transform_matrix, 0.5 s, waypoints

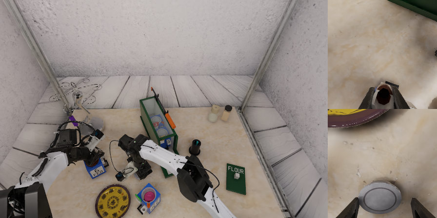R 307 95 28, 0 7 -100, 81 59 5, 73. L 370 282 105, 50 -41 -76, -64 -77 0, 24. Camera -75 5 863, 69 -4 -72, -4 -100 2
right matrix: -0.590 0.808 0.002 0.307 0.805 0.588 0.074 0.095 0.058 0.046 -0.997 0.028; gripper: 0.073
left matrix: 0.586 -0.637 0.502 0.370 -0.487 -0.771 -0.410 0.282 0.648 -0.004 -0.762 0.105; gripper: 0.024

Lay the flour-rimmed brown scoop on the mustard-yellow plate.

right matrix: -0.556 0.829 0.060 0.299 0.827 0.546 0.135 0.087 0.079 0.125 -0.989 0.126; gripper: 0.074
left matrix: 0.586 -0.637 0.501 0.370 -0.487 -0.771 -0.410 0.283 0.648 -0.004 -0.762 0.105; gripper: 0.000
